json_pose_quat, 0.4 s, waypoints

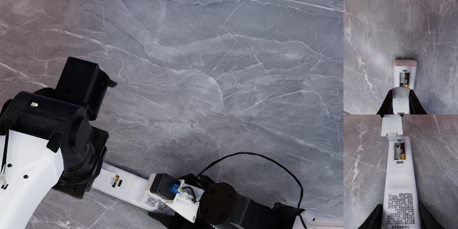R 247 -18 16, 51 63 -59, 76 -65 -4, 48. L 326 88 81, 2 4 -100, 78 -63 -1, 24. Camera 150 -3 768, 30 -10 -95, -32 -95 0
{"right": {"position": [0.247, -0.018, 0.016], "rotation": [0.206, -0.814, -0.364, -0.403], "gripper": 0.048}, "left": {"position": [0.326, 0.088, 0.081], "rotation": [0.015, -0.902, -0.431, -0.015], "gripper": 0.024}}

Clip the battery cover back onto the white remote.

{"right": {"rotation": [0.203, -0.815, -0.366, -0.402], "gripper": 0.004}, "left": {"position": [0.334, 0.086, 0.070], "rotation": [0.017, -0.900, -0.434, -0.029], "gripper": 0.018}}
